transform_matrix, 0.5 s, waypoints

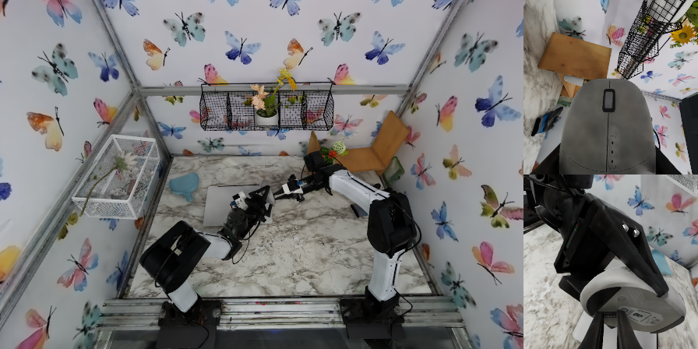R 346 3 201, -17 92 -36, 87 31 39, 13. L 354 35 203, 80 -59 5, 11 23 97, 62. Camera -119 65 884, 64 -1 -77, -1 -100 0
right matrix: -0.469 0.866 -0.173 0.346 0.242 0.315 0.918 0.003 0.849 0.389 -0.358 0.201; gripper: 0.013
left matrix: 0.584 0.109 0.804 0.354 0.772 0.233 -0.592 0.035 -0.252 0.966 0.052 0.203; gripper: 0.062

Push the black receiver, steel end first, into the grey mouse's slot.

right matrix: -0.474 0.865 -0.164 0.347 0.252 0.312 0.916 0.000 0.844 0.394 -0.365 0.200; gripper: 0.024
left matrix: 0.591 0.114 0.799 0.355 0.767 0.228 -0.600 0.035 -0.251 0.967 0.048 0.202; gripper: 0.051
